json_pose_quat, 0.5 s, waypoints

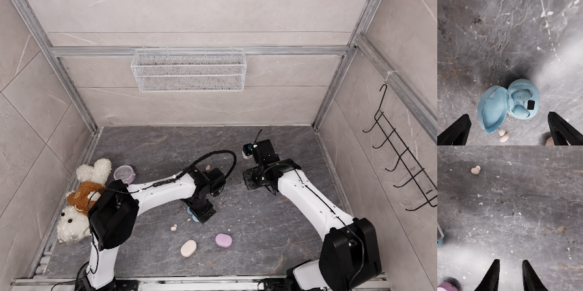R 333 -180 157, 46 18 -87, 36 -93 0, 26. L 262 25 51, 11 11 -99, -72 -68 -15, 88. Camera -122 -53 891, 64 -1 -77, -1 -100 0
{"right": {"position": [0.333, -0.180, 0.157], "rotation": [0.047, -0.951, -0.175, -0.250], "gripper": 0.026}, "left": {"position": [0.262, 0.025, 0.051], "rotation": [0.071, -0.916, 0.393, -0.029], "gripper": 0.088}}

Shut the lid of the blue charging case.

{"right": {"gripper": 0.025}, "left": {"position": [0.265, 0.022, 0.034], "rotation": [0.075, -0.912, 0.403, -0.021], "gripper": 0.085}}
